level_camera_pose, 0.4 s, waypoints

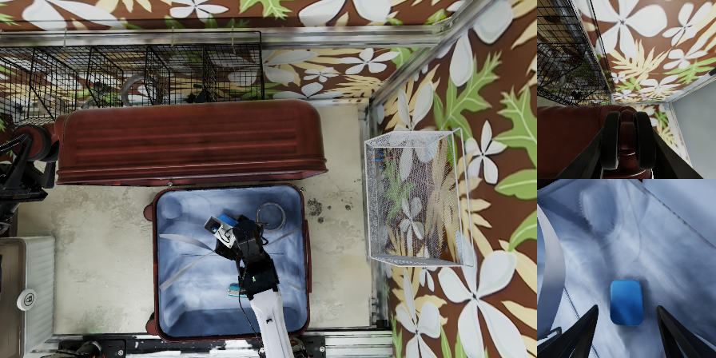R -119 858 -82, -52 78 35, 58 2 81, 72. L -359 451 85, 61 -4 79, 0 -100 -6, 46. Camera 933, 0 100 7, 100 0 0
R470715229448578535558502581072 L410613271561496579500400494046

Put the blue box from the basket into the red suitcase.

R479699225446571546564498577072 L411610262568491572501401486001
